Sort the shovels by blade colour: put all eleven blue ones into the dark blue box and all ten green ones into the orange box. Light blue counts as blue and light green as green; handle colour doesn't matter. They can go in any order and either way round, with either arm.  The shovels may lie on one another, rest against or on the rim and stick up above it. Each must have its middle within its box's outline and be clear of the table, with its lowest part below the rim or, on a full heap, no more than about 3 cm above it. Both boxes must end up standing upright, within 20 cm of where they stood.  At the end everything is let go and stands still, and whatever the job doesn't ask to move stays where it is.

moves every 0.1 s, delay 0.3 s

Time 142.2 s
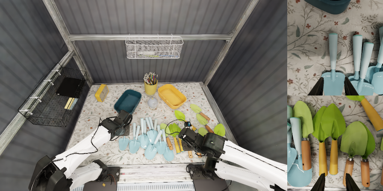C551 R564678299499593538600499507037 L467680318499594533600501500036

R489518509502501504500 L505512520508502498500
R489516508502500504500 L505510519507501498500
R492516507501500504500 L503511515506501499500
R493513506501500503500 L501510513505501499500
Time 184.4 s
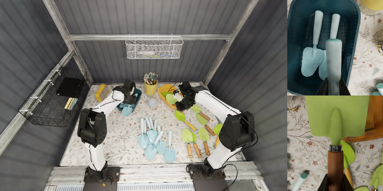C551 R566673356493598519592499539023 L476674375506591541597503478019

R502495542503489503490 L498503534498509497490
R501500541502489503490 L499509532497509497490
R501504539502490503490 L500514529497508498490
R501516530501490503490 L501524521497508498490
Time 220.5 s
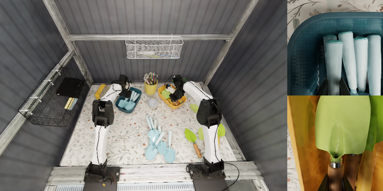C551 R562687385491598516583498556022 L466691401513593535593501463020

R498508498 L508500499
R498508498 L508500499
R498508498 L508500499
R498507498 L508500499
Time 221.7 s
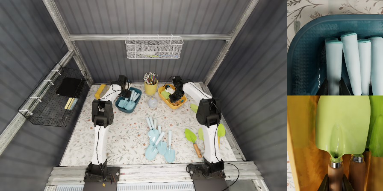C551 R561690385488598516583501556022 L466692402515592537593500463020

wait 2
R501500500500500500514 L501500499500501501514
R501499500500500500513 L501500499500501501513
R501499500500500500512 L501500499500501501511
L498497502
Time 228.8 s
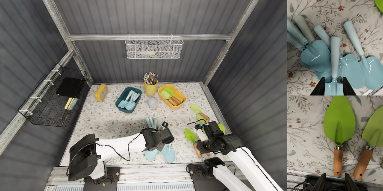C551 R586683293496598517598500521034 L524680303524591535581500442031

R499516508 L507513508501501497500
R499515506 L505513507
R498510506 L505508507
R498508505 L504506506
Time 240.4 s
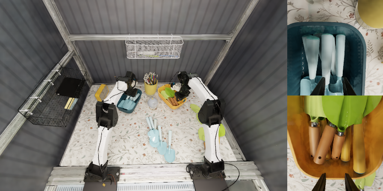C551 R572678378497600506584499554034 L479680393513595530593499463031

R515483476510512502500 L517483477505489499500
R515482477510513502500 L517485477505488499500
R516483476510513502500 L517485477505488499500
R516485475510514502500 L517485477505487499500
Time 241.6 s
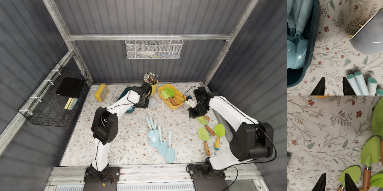C551 R586674339498599510596499528034 L498676363503596529599501485031

R516493468506514500500 L511490469502486500500
R515493468506513500500 L509491469501486500500
R516494466505513500500 L509491469501487500500
R516495464504512500500 L509491469501487500500
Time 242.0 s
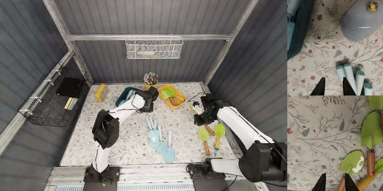C551 R591674326498599513599500516034 L505675353501596529600501495031

R516496463503511500500 L508491468502488500500
R516497462502510500500 L508491468502488501500
R515498461502509501500 L508492469502489501500
R514499460502507501500 L507493470501489501500
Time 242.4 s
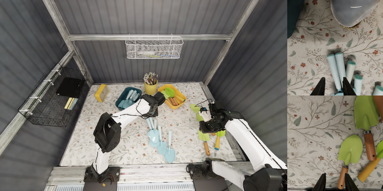C551 R596673315500598517600499505034 L511675344499596528600500504031

R508499472501504501500 L502493480502491501500
R505501476 L500496483502492501500
R505503479501500500500 L499498486502493501500
R506505479 L500501485502494501500
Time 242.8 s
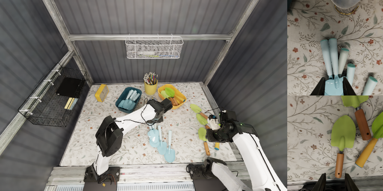C551 R601673302502598519600500492034 L517675334497596527599501510031

R505503484502500500500 L499500488502495501500
R502504492 L497502493502496501500
R500506498502498500500 L495503499502497501500
R500509500 L494505501502498501500
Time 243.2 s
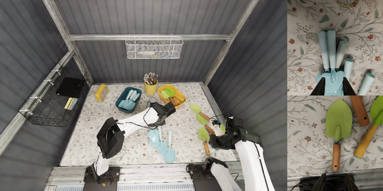C551 R604675295502598518599500489034 L519676329495596527599500515031

R501507502 L495505502502498501500
R503506504504500498500 L496505502503498501500
R504505505505500498500 L496505503503498501500
R504505506505500498500 L496506503502499501500
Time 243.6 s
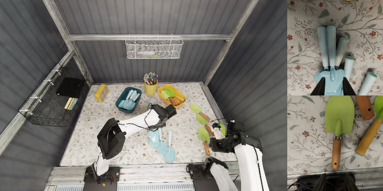C551 R603678292501599517600501490034 L520678327495596527599501516031

R504503506505500498500 L495505503
R504500507505500498500 L496503502
R504497507505500498500 L495502501
R504496507505500498500 L495501501
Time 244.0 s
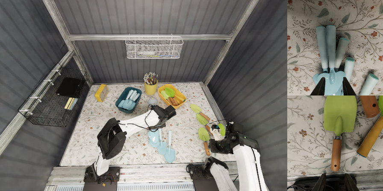C551 R603681291500599516600501490034 L520680327495596527599500517031

R503496506504500498500 L495501500
R503496506504501499500 L495501500
R502497505503501499500 L495500500
R502497504 L497499501
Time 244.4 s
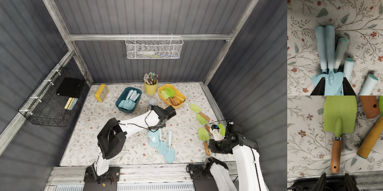C551 R603681292501599517600501491034 L520681328496596527599499517031

R501498503 L498498501
R500498502 L499498501
R500498501 L499498500
L500498500
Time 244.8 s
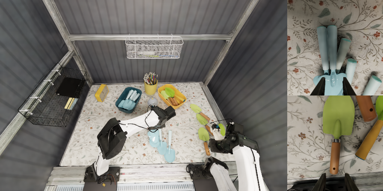C551 R604681293502598519600500490034 L519681328494596528599501517031

L500498499
L500498499
L500498500
hold
hold
L500498499
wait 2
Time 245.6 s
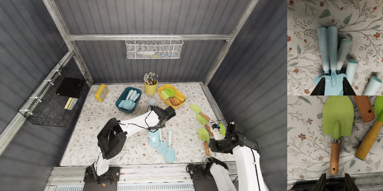C551 R604681293502598520600500490034 L519681328494596528599501517031

hold
hold
hold
hold
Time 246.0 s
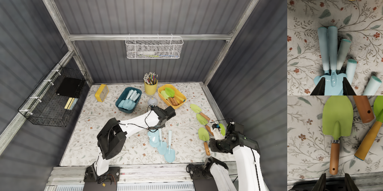C551 R604681293502598520599500490034 L519681328494596528599501517031

R500514503498502500500 L499511503500498500490
R500525506496504500500 L499520506499498500490
R500527505495504501500 L499521506499498500495
R502529503495504500500 L501523507
R504525504497504498500 L501526507
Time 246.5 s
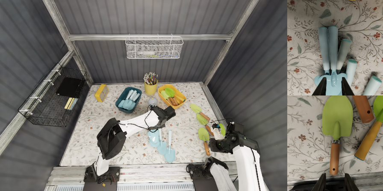C551 R604681294502598520599500489034 L518681328494596528598501518025

R504524504498503498500 L501528506
R503522503498502498500 L501528506
R503517502499502498500 L501525505
R503515501 L500523505
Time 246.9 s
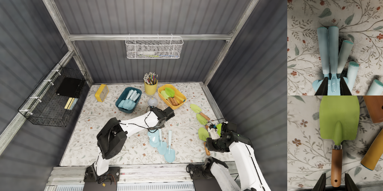C551 R603689295500599515599502486034 L518684328494596529598500519022

R502515500 L500522504
R502516498 L500522504
R501517498 L500523504
R501516498 L499524504
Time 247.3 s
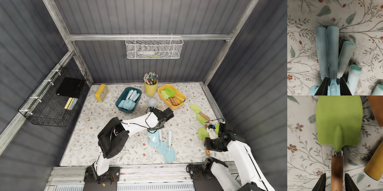C551 R604692297500599516599502484034 L518688329495596529598500519022

R501514498 L498522503
R501511497 L499519503
R501508496 L499517502
R501507495 L499516502
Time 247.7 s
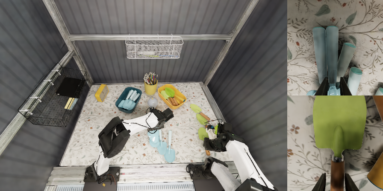C551 R604695297500599516599502484034 L519690330495595529598499519022

R500508494497499499500 L499516502
R500508494497499499500 L499516502498500502500
R500506495 L499514501
R500503497 L499509500
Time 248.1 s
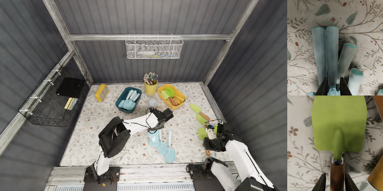C551 R604696298501599516599502484034 L519690330495595529598499520022

L500503500
hold
hold
hold
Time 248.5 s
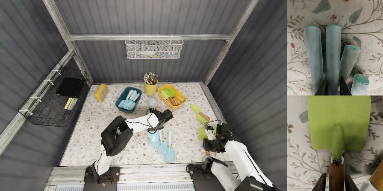C551 R604698296501599514599501484034 L518694330493596528598501520022

R500500500500500500466 L500500499499500500478
R500500500500500500466 L500500499499500500478
R500500500500500500479 L500500499499500500484
R500500500500500500479 L500500499499500500484
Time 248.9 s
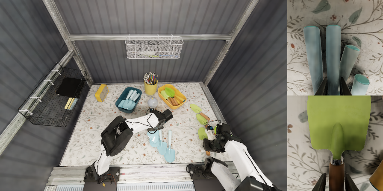C551 R604698296502599514599501484029 L518694330493596528598501519019

R500500500500500500479 L500500499499500500484
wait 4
R500486500 L500489499
R500472500 L500478499
R500453501500499500490 L498464502
R500440503501498500490 L497452507
R496440506501495500490 L491450513503502499490
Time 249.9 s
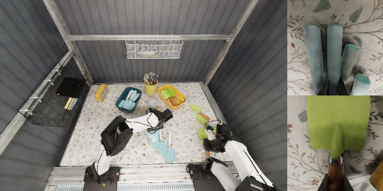C551 R604697296501599513599501484023 L518694330493596527598502519017

R491445508499493501490 L486451518503504499490
R486460514497492501490 L480458522503506499490
R484470522498493501490 L480461526504507499490
R484484529498494501490 L480468528504509498490
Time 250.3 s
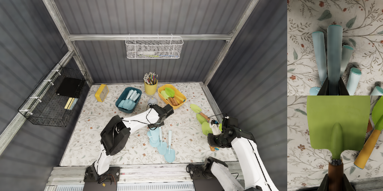C551 R605680300503598518599499487023 L517685332492597525598503519017

R484489535501495500490 L481471529505510497490
R485491541503496500490 L482474530505511497490
R486490546506495500490 L483474532506511496490
R486491550507495500490 L485474534507512496490
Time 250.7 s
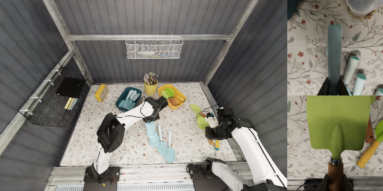C551 R598672307499599513600501500023 L510680340492597523599505515017

R486492550508494500490 L486475535507512496490
R485492551508493500490 L487476536507513496490
R484492551508492500490 L487478537507513496490
R484491552508491501490 L486482536507513497490
